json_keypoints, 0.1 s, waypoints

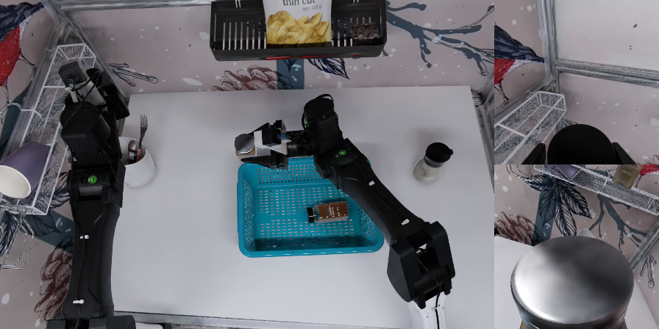R 420 104 281, -4 99 -14, 95 8 30, 43. L 477 401 455, 92 38 -5, 38 -93 1, 46. Camera -1 -2 1057, 44 12 -89, 6 -99 -10
{"right": {"points": [424.2, -14.7, 297.8, 389.8, 101.5, 271.2, 449.7, 106.5, 290.3]}, "left": {"points": [366.2, 356.1, 462.0, 489.6, 370.9, 455.6, 464.6, 432.1, 455.2]}}

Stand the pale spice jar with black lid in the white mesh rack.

{"right": {"points": [426.4, -14.2, 301.5, 411.6, 103.9, 283.3, 430.4, 105.6, 290.0]}, "left": {"points": [360.4, 355.7, 473.4, 475.4, 391.4, 472.5, 467.2, 411.3, 471.8]}}
